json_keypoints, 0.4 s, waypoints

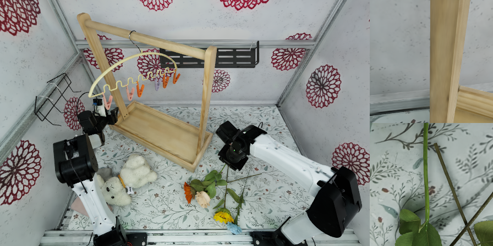R 273 -131 127, 14 2 -99, -64 -76 -11, 31. L 588 450 149, 98 -16 -13, -16 -99 1, 60. Camera -59 59 798, 64 -1 -77, -1 -100 0
{"right": {"points": [255.7, -133.1, 245.9, 289.4, -111.8, 129.9, 256.6, -150.8, 124.5]}, "left": {"points": [470.6, 469.8, 165.2, 581.4, 410.7, 149.8, 594.4, 489.8, 148.9]}}

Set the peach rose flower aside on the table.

{"right": {"points": [271.2, -128.2, 158.3, 304.8, -106.3, 42.4, 273.4, -145.2, 36.9]}, "left": {"points": [470.5, 469.8, 165.1, 581.4, 410.9, 149.7, 594.4, 489.6, 148.8]}}
